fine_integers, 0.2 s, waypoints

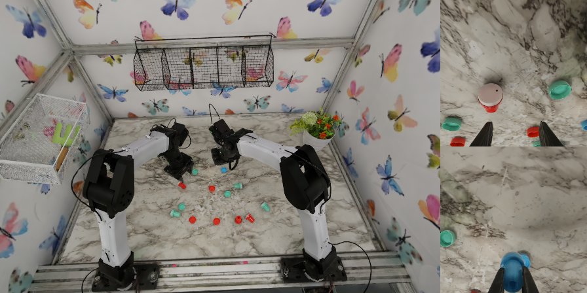R 407 -21 79, 37 19 -91, 30 -95 -8, 17. L 346 130 58, -6 -18 -98, 78 -62 7, 47. Camera -101 -6 808, 62 -1 -78, -4 -100 -1
40698,-2122,7907,-29072,-4217,-5986,1662,34572,13002,5761,27048,12862,-2039,4745

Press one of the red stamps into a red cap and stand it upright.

39530,-3355,6511,-30056,-5000,-4972,0,33962,14474,5881,28203,12356,-846,4764
